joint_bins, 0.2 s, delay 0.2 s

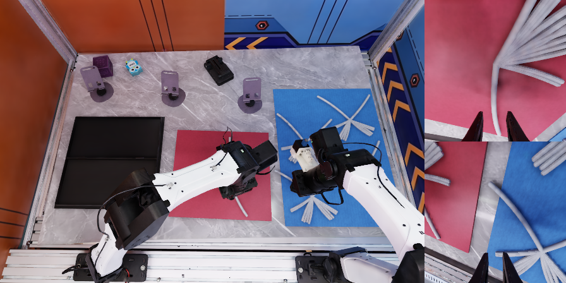R joints 11 79 47 -54 -14 1, 216 -215 74, 3 27 -96, 21 -94 -26, 16. L joints -57 124 96 -62 1 -79, 217 -41 44, -1 0 -100, 36 -93 0, 27. Camera 18 4 863, 40 3 -92, 1 -100 -2

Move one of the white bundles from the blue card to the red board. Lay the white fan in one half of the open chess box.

116 119 123 121 136 95 70 129 128 128 128 128 129 76
